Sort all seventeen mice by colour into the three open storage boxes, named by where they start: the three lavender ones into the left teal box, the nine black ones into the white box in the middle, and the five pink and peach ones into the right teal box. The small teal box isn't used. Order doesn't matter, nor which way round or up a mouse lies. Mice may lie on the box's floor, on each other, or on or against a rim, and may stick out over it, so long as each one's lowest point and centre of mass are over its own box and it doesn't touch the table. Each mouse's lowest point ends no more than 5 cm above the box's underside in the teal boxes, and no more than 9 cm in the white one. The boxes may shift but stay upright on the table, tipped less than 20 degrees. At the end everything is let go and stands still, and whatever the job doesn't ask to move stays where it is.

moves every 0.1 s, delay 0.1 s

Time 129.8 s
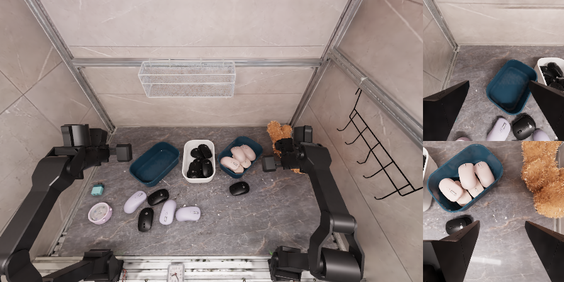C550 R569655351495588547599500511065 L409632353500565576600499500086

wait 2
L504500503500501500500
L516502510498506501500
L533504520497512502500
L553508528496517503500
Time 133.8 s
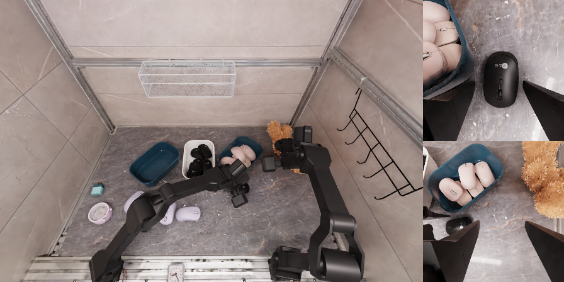C550 R569655351495588547599500511065 L532693342543586529537513408069

L500506500
L499506501
L500506499
L500505500
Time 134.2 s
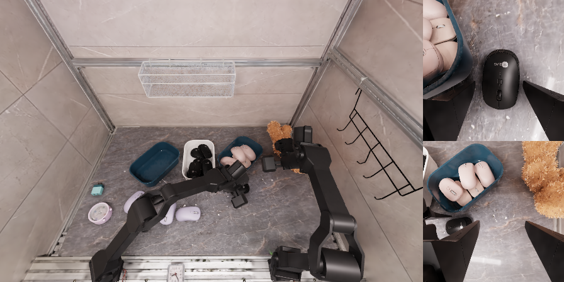C550 R569655351495588547599500511065 L532695342543586529537513408069

L500505501
L499505500
L500506499
L500505501
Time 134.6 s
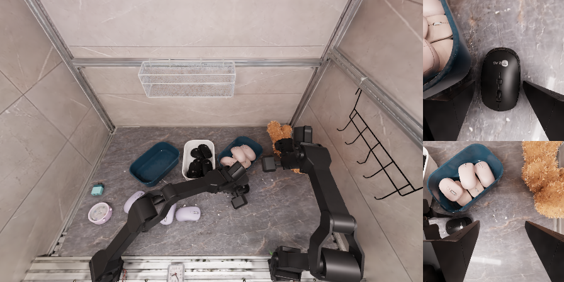C550 R569655351495588547599500511065 L532697342543586529537513408069

L500504501
L500503501
L500503499
hold
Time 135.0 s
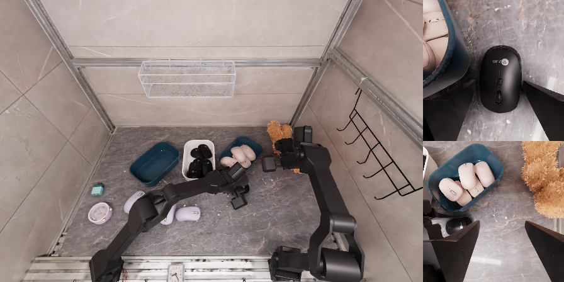C550 R569655351495588547599500511065 L532698342543586529537513408069

hold
hold
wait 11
L500500500500500501477
L500500501500500501477
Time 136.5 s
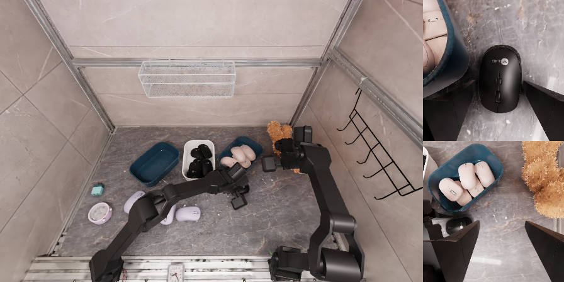C550 R569655351495588547599500511065 L532698342543586529536513408063

L500499501500500500489
L500500500500500500492
L500494500500500500492
L500488500500500500492
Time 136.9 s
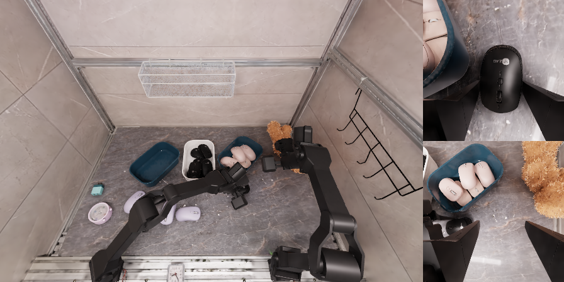C550 R569655351495588547599500511065 L532698342542586528536513408055

L500483500
L500482500
L500483500
L500483500
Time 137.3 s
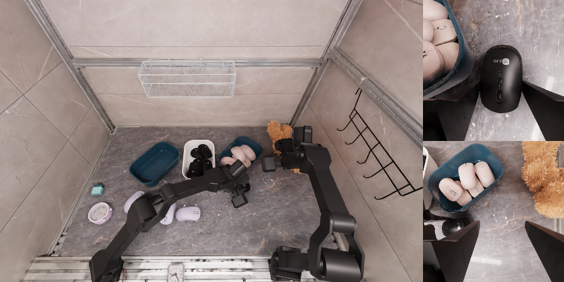C550 R569655351495588547599500511065 L532693342542586528536513408055

L500486500
L501485500
L500485500
L500483501
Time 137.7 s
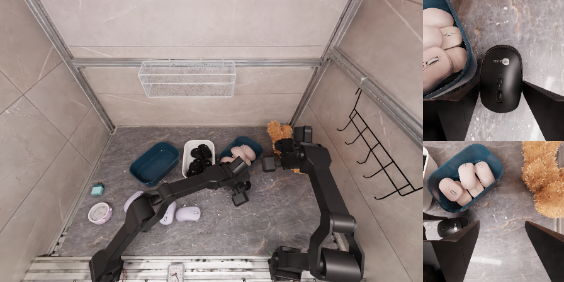C550 R569655351495588547599500511065 L532687342542586528536513408055

L500483500
L500483500
L500484500
L499487500
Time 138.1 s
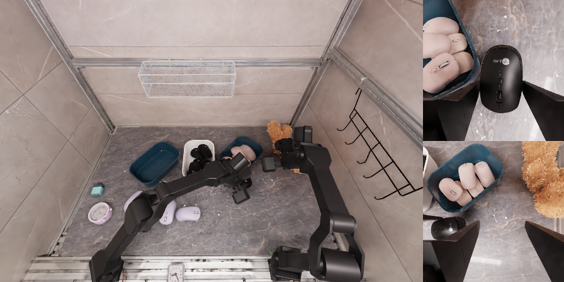C550 R569655351495588547599500511065 L532681342542586528536513408055

L500493500
L500498501
L500498501
hold
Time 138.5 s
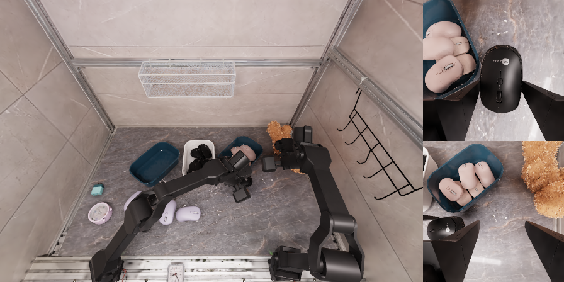C550 R569655351495588547599500511065 L532679342542586529536513408055

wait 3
L499499501500499499490
L496500506499495499490
L492500510497490499490
L487499516496485499490
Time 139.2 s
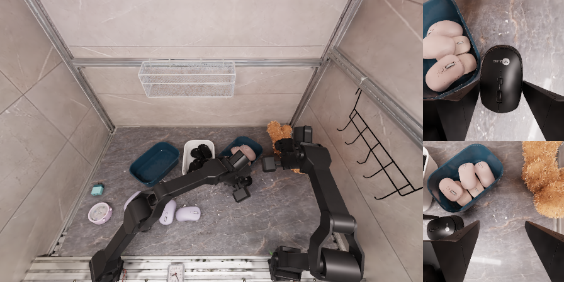C550 R569655351495588547599500511065 L531679343542586529540511409055

L482501521495480498490
L479501524494476497490
L476502526493473497490
L472501528493471497490
